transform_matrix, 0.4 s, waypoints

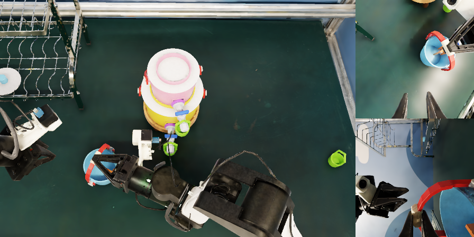R 248 142 116, 44 90 2, 1 2 -100, 12. L 255 251 155, 26 -46 -85, -80 -59 7, 25. Camera -4 4 866, 43 -6 -90, -3 -100 5
right matrix: 0.897 0.014 0.442 0.248 -0.442 0.021 0.897 0.142 0.004 -1.000 0.025 0.116; gripper: 0.012
left matrix: 0.536 -0.802 0.264 0.255 -0.662 -0.593 -0.458 0.251 0.524 0.070 -0.849 0.155; gripper: 0.025

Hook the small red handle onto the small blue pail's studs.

right matrix: 0.897 -0.100 0.431 0.254 -0.442 -0.192 0.876 0.153 -0.005 -0.976 -0.217 0.115; gripper: 0.000
left gripper: 0.026
